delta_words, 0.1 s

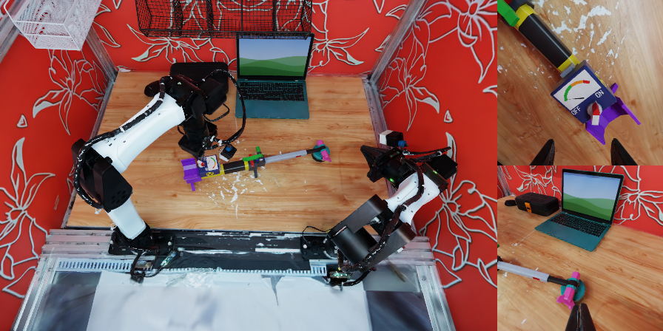R 349 668 397, -48 29 83, 87 0 50, 0. L -133 688 403, 2 100 0, -48 1 -87, 48. Camera 869, 1 89 46, 100 -1 0

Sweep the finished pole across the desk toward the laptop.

R right 0 tipaway 0 L right 34 down 7 away 4 tipnear 1 ccw 13 tipright 4 open 1
